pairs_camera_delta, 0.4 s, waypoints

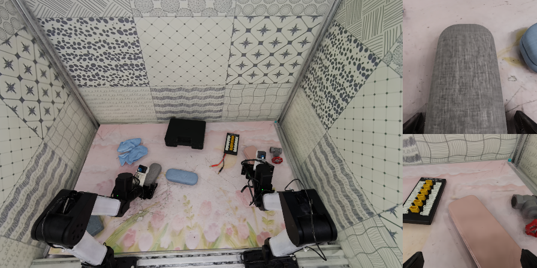R 263 140 928, 13 -46 88, 99 8 -10, 92. L -264 237 942, 28 -14 95, 93 29 -23, 87. Camera 898, 1 -63 -77

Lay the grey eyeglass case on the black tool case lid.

L: position x=+0 y=-7 z=+0 rotation rx=+0.9 ry=+0.0 rz=-0.5 grip=-1
